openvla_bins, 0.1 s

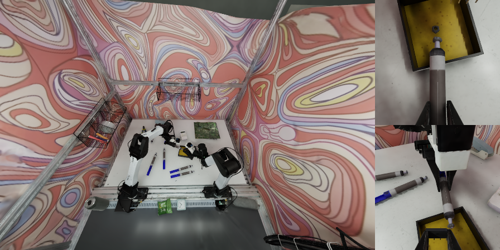R -23 221 919, -85 -11 52, 46 -65 61, 24. L -123 189 986, 46 71 54, -39 70 -60, 18. Camera 921, 3 -66 -75

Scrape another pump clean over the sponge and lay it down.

125 127 129 128 128 128 0 128 128 128 128 128 127 0
